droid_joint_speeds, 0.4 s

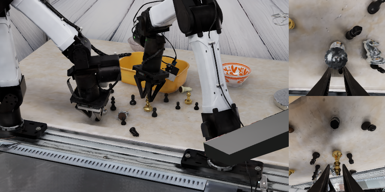R joints 44 117 86 -62 -10 73, 250 -28 52, -15 9 -99, -50 -87 0, 32. L joints -68 87 38 -35 -19 -67, 141 104 20, 34 3 -94, 0 -100 -3, 28. Camera -965 -406 731, 84 27 -47, 30 -95 0

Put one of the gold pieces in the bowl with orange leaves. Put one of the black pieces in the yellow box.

[0.01, 0.00, 0.00, 0.00, 0.00, 0.01, 0.68, 0.02, 0.00, -0.01, 0.01, 0.00, 0.02, 0.72]
